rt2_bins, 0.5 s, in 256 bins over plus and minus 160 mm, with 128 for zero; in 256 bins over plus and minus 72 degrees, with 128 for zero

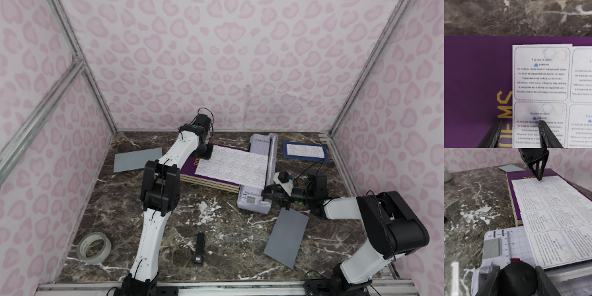R 332 -125 99, 39 85 -36, 90 -43 -2, 38. L 532 132 77, 33 -9 -94, -28 -96 0, 42. Camera -112 101 889, 65 -5 -76, -5 -100 3

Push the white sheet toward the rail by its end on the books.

0 118 134 129 128 127 128 168 128 128 128 128 128 128 141
